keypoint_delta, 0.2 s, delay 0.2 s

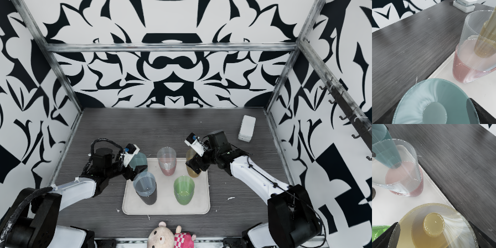R 44 768 438, -57 71 41, 57 -1 82, 82. L -201 814 439, 64 49 59, 68 0 -73, 78. Camera 919, 1 78 63, 100 -1 0

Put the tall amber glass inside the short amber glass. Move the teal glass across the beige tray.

R499508504514503516488504478 L500500500488500514513501487
